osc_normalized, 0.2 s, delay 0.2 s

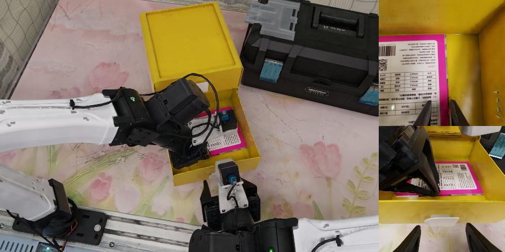R 111 -36 109, 83 33 -46, 38 -92 3, 61. L 179 11 106, 20 -51 -84, -93 -37 0, 25. Camera -107 0 744, 47 7 -88, 16 -99 1

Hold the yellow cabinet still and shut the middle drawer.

[0.002, -0.002, -0.002, 0.004, 0.001, -0.006, -0.32, -0.002, 0.000, 0.002, 0.000, 0.000, 0.000, 0.43]
